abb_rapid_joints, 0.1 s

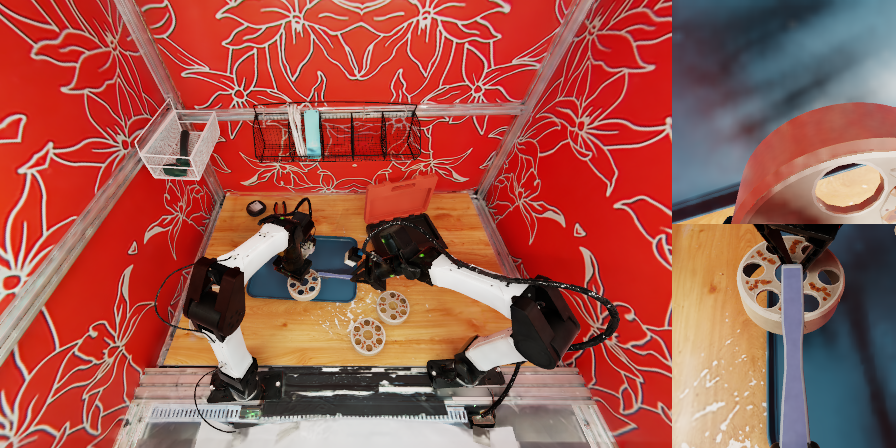R joints 36 82 52 -19 -33 -33, 242 -15 145, 12 77 -63, 99 -16 0, 12. L joints -26 102 79 -69 -1 5, 283 169 89, -3 3 -100, -52 -86 -1, 41. Camera -143 45 865, 64 -2 -77, -5 -100 -2
T_ROB_R: MoveAbsJ [36.3,81.8,52.1,-19.2,-33.2,-32.7], vmax, fine, tool0;
T_ROB_R: g_MoveTo 12.2;
T_ROB_L: MoveAbsJ [-26.4,102.1,78.9,-69.3,-1.1,5.1], vmax, fine, tool0;
T_ROB_L: g_MoveTo 40.9;

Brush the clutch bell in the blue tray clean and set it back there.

T_ROB_R: MoveAbsJ [38.9,82.3,51.8,-17.0,-31.2,-29.5], vmax, fine, tool0;
T_ROB_R: g_MoveTo 0.0;
T_ROB_L: MoveAbsJ [-25.0,102.5,82.0,-69.6,-0.4,10.4], vmax, fine, tool0;
T_ROB_L: g_MoveTo 19.9;
